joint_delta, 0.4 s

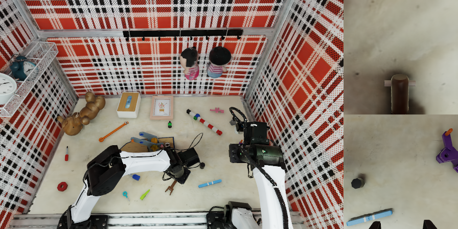R joints -7 52 59 -67 -4 -7, 215 -324 217, 50 0 -87, 0 -100 0, 37. L joints -65 125 90 -45 -6 -31, 202 -99 15, 16 -12 -98, -57 -82 0, 33. Camera -133 -64 879, 64 0 -77, -1 -100 -1

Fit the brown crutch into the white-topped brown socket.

R500500500500500500499 L500500499501498501467
